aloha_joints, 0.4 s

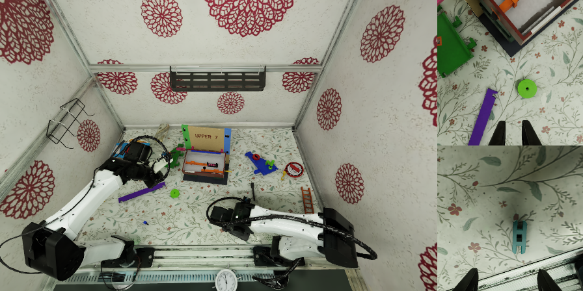R joints 71 71 45 -64 10 95, 92 -135 80, 20 -3 -98, -41 -91 -6, 51. L joints -17 74 63 -54 10 28, 279 187 179, 37 -29 -88, -74 -67 -9, 15. Camera -130 -64 879, 64 0 -77, -1 -100 0
[-0.303, 1.283, 1.095, -0.935, 0.182, 0.494, 0.16, 1.231, 1.246, 0.794, -1.115, 0.176, 1.664, 0.55]

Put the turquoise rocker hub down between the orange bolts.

[-0.303, 1.283, 1.095, -0.935, 0.182, 0.494, 0.15, 1.230, 1.255, 0.771, -1.124, 0.149, 1.668, 0.55]
